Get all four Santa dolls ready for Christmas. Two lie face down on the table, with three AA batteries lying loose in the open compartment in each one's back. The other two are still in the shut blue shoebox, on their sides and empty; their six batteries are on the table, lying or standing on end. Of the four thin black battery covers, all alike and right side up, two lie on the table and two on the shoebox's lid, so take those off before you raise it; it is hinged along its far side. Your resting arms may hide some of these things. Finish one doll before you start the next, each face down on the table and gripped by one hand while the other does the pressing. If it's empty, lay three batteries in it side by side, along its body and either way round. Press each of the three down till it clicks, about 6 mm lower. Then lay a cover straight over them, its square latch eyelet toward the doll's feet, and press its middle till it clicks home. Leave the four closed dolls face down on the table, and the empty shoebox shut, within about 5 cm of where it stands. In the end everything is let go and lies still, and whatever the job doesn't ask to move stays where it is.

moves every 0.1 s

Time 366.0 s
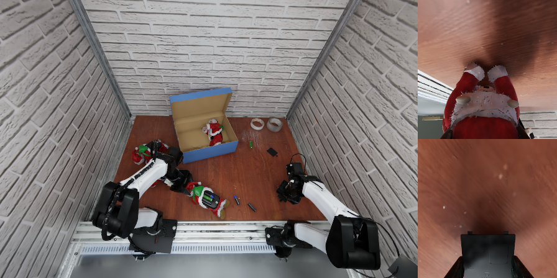C552 R605715325511599513575500434047 L486701325555582483530500595046

R500498501
hold
hold
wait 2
R490497502500495499500
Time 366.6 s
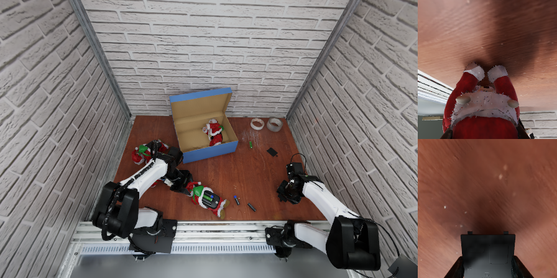C552 R605714325511599513575500434047 L486701325555582483530500595046

R480494502500490499500
R468491503500483499500
R462490502500480499500
R474493500499486499500
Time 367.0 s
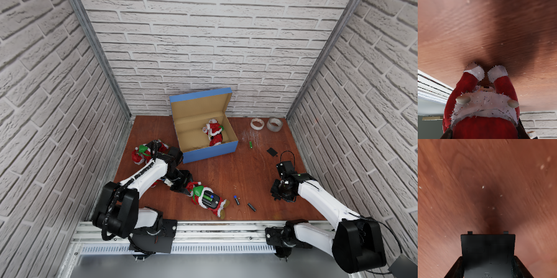C552 R594711326508598516587501450047 L486701325555582483530500595046

R473493499499486498500
R470493499499485498500
R474495499499486498500
R472496499499485498500
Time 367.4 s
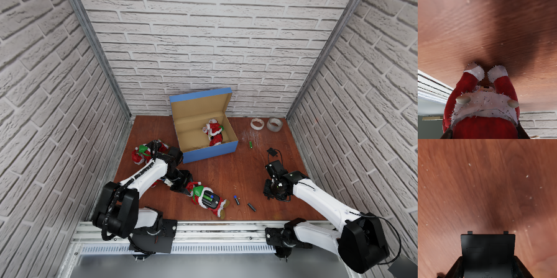C552 R585708327506598519594501466047 L486701325555582483530500595046

R471495498499484497500
R475496498499486498500
R472495498499485498500
R470494497499483498500
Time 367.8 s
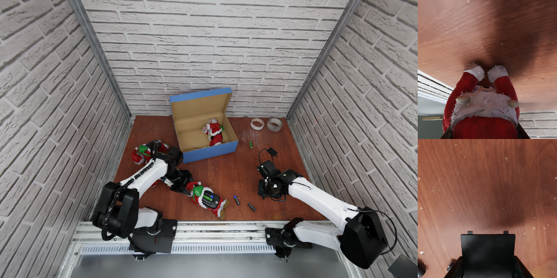C552 R575706326503598520598500482047 L486701325555582483530500595046

R475496497499486498500
R473494496500484498500
R471494494501481498500
R463491492501476497500
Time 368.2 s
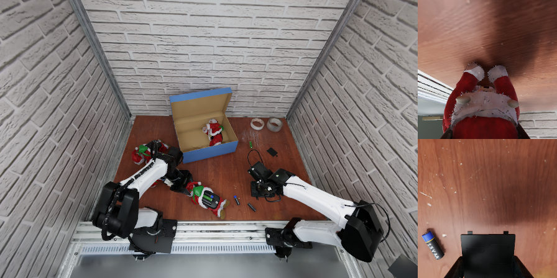C552 R565703325500598521600500500047 L486701325555582483530500595046

R460490492502475498500
R461490492502475497500
R462490492503475497500
R461490492503474497500
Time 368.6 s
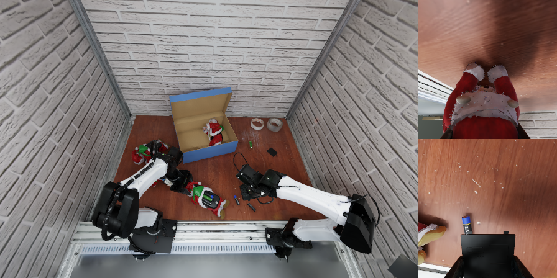C552 R551698322493597524596500526047 L486701325555582483530500595046

R461490492503474498500
R461490492503473497500
R461491492503473497500
R460491492503473497500
